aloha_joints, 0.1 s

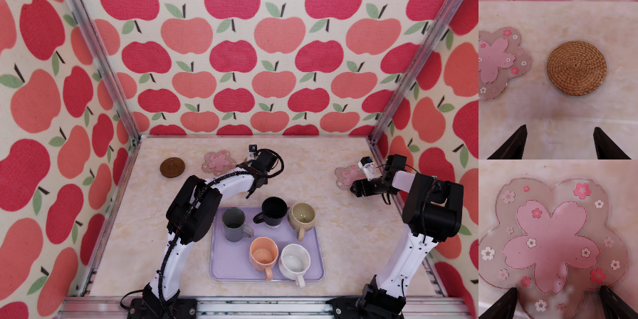R joints -22 118 73 -19 -16 -31, 446 -432 14, 48 11 -87, 22 -98 0, 84. L joints -38 126 94 -23 -27 -32, 474 28 74, 68 3 -74, 4 -100 -1, 68. Camera -128 77 882, 64 0 -77, 0 -100 0
[-0.660, 2.201, 1.632, -0.394, -0.464, -0.562, 0.72, -0.377, 2.068, 1.267, -0.325, -0.283, -0.535, 0.90]

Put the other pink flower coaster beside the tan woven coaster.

[-0.660, 2.201, 1.632, -0.394, -0.464, -0.562, 0.72, -0.357, 2.083, 1.263, -0.336, -0.264, -0.521, 0.80]
